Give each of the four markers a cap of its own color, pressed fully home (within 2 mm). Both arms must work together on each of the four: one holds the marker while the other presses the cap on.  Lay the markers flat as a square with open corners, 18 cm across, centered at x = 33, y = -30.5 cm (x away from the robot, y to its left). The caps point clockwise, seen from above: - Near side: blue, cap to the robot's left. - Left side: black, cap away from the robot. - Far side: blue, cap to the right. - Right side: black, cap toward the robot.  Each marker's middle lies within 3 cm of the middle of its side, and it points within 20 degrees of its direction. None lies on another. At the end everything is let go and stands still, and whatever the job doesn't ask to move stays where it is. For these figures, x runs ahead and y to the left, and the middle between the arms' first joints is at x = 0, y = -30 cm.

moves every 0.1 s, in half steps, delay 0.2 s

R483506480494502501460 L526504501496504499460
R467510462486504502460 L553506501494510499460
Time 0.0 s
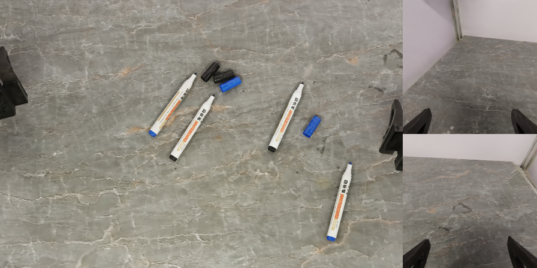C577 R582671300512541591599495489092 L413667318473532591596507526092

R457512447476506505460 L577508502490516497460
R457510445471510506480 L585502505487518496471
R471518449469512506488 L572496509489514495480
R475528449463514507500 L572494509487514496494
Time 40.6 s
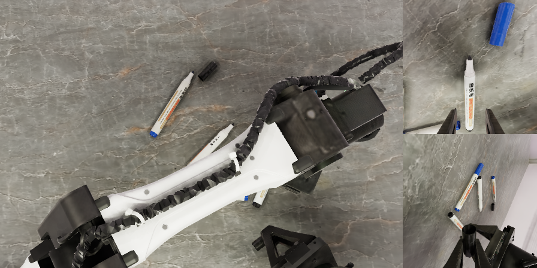C577 R521664254455567559460426554013 L525682277501600501590500456032

R504508497 L494486489
R502504498 L499476494
L499470496
L497470496
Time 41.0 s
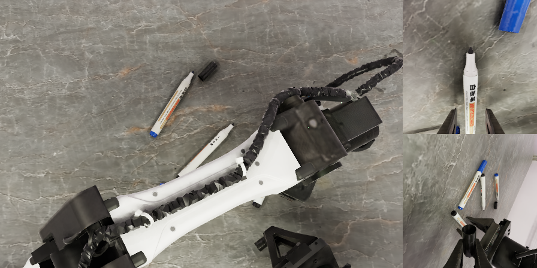C577 R522665253457568559460427555013 L525685275499600500590501456032

L497470496
L496470497
L497470496
L499476496
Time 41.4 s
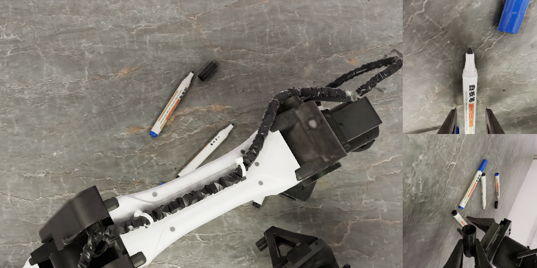C577 R522665253457568559460427555013 L524684275500600500590500456032

L500488498
L497502496
L496508497
L497508496
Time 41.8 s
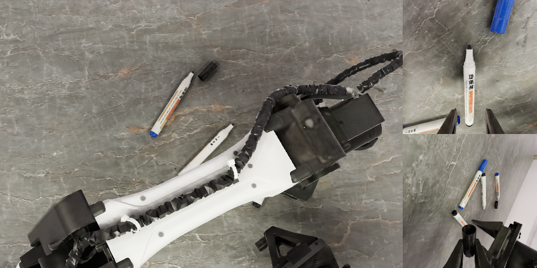C577 R522665253457568559460427555013 L525680275502600501590499456032

L500504498
hold
hold
hold
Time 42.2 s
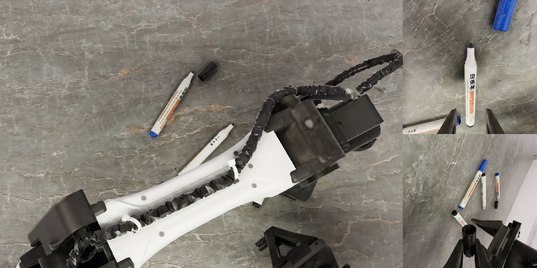C577 R522665253457568559460427555013 L524681275501600500590499456032

L500510498
L500516498500500502500
L500524498
L500526500
L500526500
L500526502
L503524506
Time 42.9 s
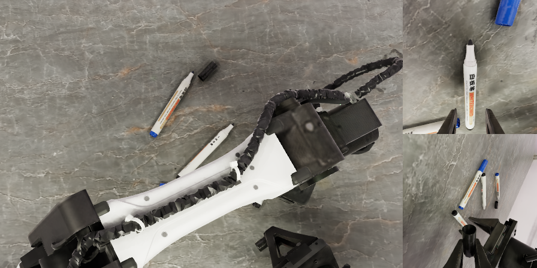C577 R522665253457568559460427555013 L524684274500600500590500456032

L503522506
L503518506
L503520504
L501518504
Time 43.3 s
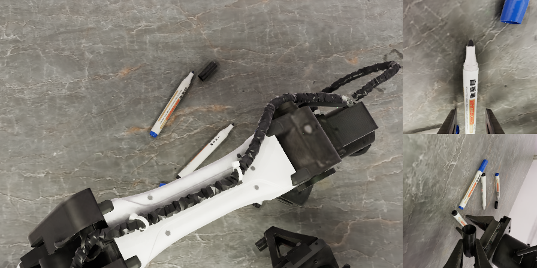C577 R522665253457568559460427555013 L524686274500600500590500456032

L501516504
L501512504
L500512502
L498512502
